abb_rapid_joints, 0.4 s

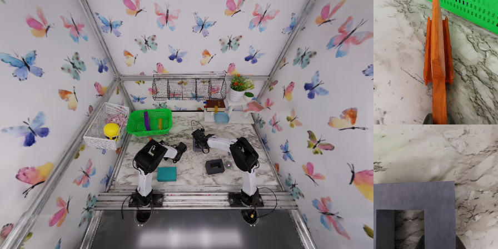R joints 40 117 78 -29 20 40, 382 -60 31, 48 -4 -88, -8 -100 0, 20. L joints -35 113 51 -20 -59 -81, 336 242 23, 56 66 -50, 76 -65 0, 12. Camera -124 59 888, 64 0 -77, 0 -100 0
T_ROB_R: MoveAbsJ [40.1,117.4,77.7,-28.7,20.2,39.8], vmax, fine, tool0;
T_ROB_R: g_MoveTo 20.1;
T_ROB_L: MoveAbsJ [-35.2,113.2,50.9,-20.1,-59.5,-81.1], vmax, fine, tool0;
T_ROB_L: g_MoveTo 12.2;

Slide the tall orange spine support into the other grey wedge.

T_ROB_R: MoveAbsJ [40.1,117.4,77.7,-28.8,20.3,40.2], vmax, fine, tool0;
T_ROB_R: g_MoveTo 0.0;
T_ROB_L: g_MoveTo 0.0;
